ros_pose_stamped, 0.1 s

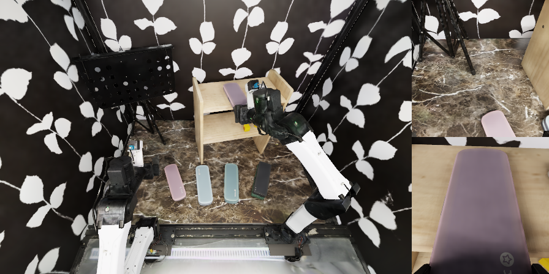R 376 -83 447, 88 21 -42, 23 -97 0, 73. L 217 307 320, 90 0 -44, 0 -100 0, 90. Camera -138 79 887, 64 -2 -77, -1 -100 1
right_pose: {position: {x: 0.3759, y: -0.0829, z: 0.4471}, orientation: {x: -0.837, y: -0.096, z: -0.535, w: 0.062}}
right_gripper: {position: 0.0734}
left_pose: {position: {x: 0.2170, y: 0.3067, z: 0.3196}, orientation: {x: 0.849, y: 0.000, z: 0.529, w: 0.001}}
left_gripper: {position: 0.0898}

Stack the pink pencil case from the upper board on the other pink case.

right_pose: {position: {x: 0.3612, y: -0.0886, z: 0.4561}, orientation: {x: -0.843, y: -0.095, z: -0.527, w: 0.053}}
right_gripper: {position: 0.0333}
left_pose: {position: {x: 0.2171, y: 0.3066, z: 0.3198}, orientation: {x: 0.848, y: 0.001, z: 0.530, w: 0.001}}
left_gripper: {position: 0.0903}
